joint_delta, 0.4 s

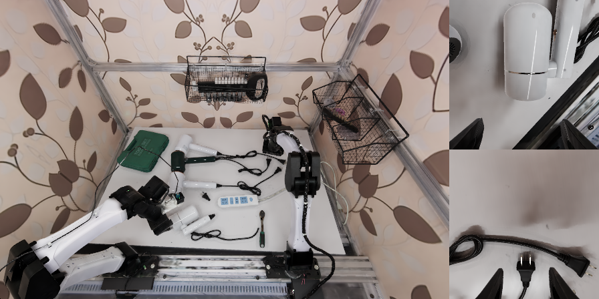R joints 3 131 109 -49 4 15, 521 -290 61, 32 -5 -95, -22 -98 -3, 47. L joints -36 62 44 -62 4 20, 151 187 108, 10 -16 -98, -83 -56 1, 82. Camera -121 -58 878, 63 1 -78, 1 -100 -1

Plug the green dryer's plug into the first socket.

R503521490504500502501 L500499500500500500501
